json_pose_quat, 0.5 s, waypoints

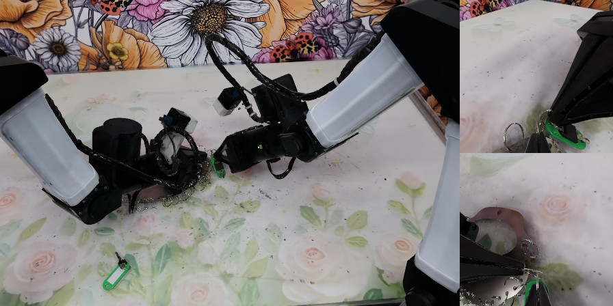R 334 -38 38, 40 69 -60, 66 -67 -33, 2. L 334 3 36, 56 -76 -33, -80 -60 0, 2. Camera -137 -39 512, 71 -3 -71, -6 -100 -2
{"right": {"position": [0.334, -0.038, 0.038], "rotation": [0.298, -0.853, -0.273, -0.332], "gripper": 0.002}, "left": {"position": [0.334, 0.003, 0.036], "rotation": [0.259, 0.729, -0.367, 0.517], "gripper": 0.002}}

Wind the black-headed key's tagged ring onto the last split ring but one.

{"right": {"position": [0.330, -0.039, 0.038], "rotation": [0.301, -0.872, -0.222, -0.317], "gripper": 0.000}, "left": {"position": [0.332, 0.002, 0.034], "rotation": [0.265, 0.728, -0.373, 0.510], "gripper": 0.000}}
